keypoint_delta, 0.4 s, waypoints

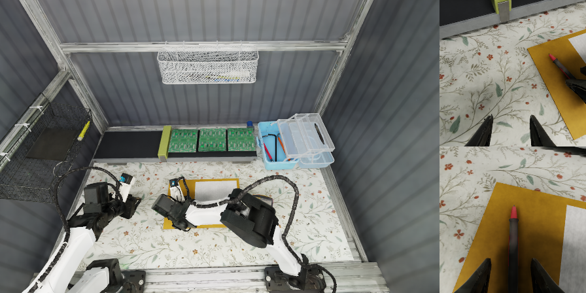R -179 858 401, -21 71 67, 96 1 28, 41. L -340 778 376, 23 71 67, 95 0 -33, 37. Camera 891, -1 78 63, 100 1 0

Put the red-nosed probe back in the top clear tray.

R498513503496498501505497503 L500500500504500499496500502
